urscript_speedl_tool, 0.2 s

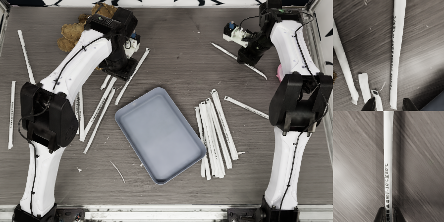R 259 818 464, -22 97 9, 60 6 80, 7. L -142 785 384, 0 100 -1, 90 -1 -44, 27. Camera 843, 0 95 32, 100 0 0

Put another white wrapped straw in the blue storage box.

speedl(in_tool([0.007, -0.014, -0.022, 0.00, 0.00, 0.00]), a=5) # right
rq_move(238) # right
speedl(in_tool([0.012, 0.007, 0.009, -0.01, 0.02, 0.03]), a=5) # left
rq_move(172) # left
